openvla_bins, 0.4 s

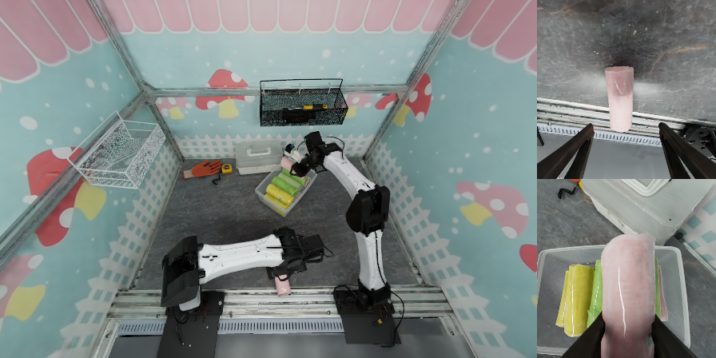R 124 -41 859, -44 25 86, 63 -59 50, 37. L 56 318 635, 1 62 79, 98 -18 13, 83. Camera 797, 0 -62 -78

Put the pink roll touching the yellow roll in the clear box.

128 129 129 128 128 128 65 128 128 128 128 129 129 225
